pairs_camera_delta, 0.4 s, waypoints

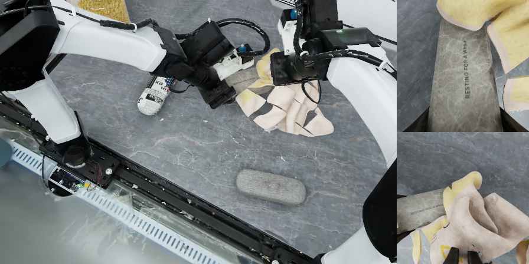R 193 -137 682, -8 -6 100, 99 -14 7, 9. L 66 -109 754, 51 14 85, 41 83 -38, 69. Camera 713, 1 -42 -91

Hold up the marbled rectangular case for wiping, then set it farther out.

R: position x=-12 y=-5 z=-28 rotation rx=+5.0 ry=-0.4 rz=+0.8 grip=-9 | L: position x=+0 y=-2 z=-1 rotation rx=+0.5 ry=+0.2 rz=-0.3 grip=-41
